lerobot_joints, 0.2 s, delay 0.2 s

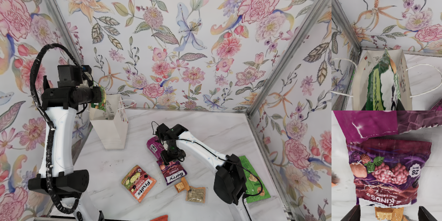R joints 45 127 116 -79 -1 15, 302 4 93, -1 1 -100, 50 -86 -2, 66. L joints 8 107 138 -69 2 2, 458 363 397, 79 8 -61, 10 -100 0, 26. Camera -44 23 834, 69 3 -72, 5 -100 0
{"right_j1.pos": 45.1, "right_j2.pos": 127.1, "right_j3.pos": 115.9, "right_j4.pos": -78.7, "right_j5.pos": -0.8, "right_j6.pos": 14.5, "right_grip.pos": 70, "left_j1.pos": 8.0, "left_j2.pos": 107.2, "left_j3.pos": 138.3, "left_j4.pos": -69.2, "left_j5.pos": 2.0, "left_j6.pos": 1.8, "left_grip.pos": 28}

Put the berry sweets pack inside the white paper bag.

{"right_j1.pos": 45.2, "right_j2.pos": 127.8, "right_j3.pos": 116.3, "right_j4.pos": -80.0, "right_j5.pos": 0.1, "right_j6.pos": 14.6, "right_grip.pos": 70, "left_j1.pos": 8.1, "left_j2.pos": 106.6, "left_j3.pos": 138.0, "left_j4.pos": -68.4, "left_j5.pos": 2.1, "left_j6.pos": 1.8, "left_grip.pos": 25}
